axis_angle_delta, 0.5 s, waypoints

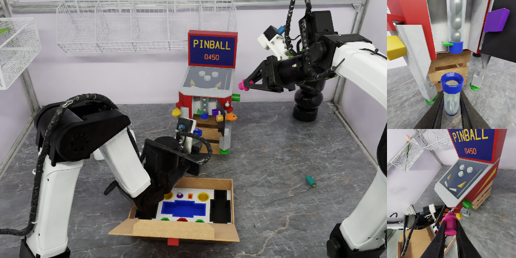R 356 -146 297, 46 73 -51, 54 -68 -49, 19. L 358 -9 112, 89 -45 -11, -45 -89 -3, 24. Camera -357 22 678, 81 -3 -58, -4 -100 0

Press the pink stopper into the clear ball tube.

right position: 1.9 -3.0 -3.4; rotation: -0.01 -0.80 0.59 26.9; gripper: 0.7
left position: 0.2 -0.4 1.1; rotation: -0.98 -0.20 -0.08 3.2; gripper: 1.3
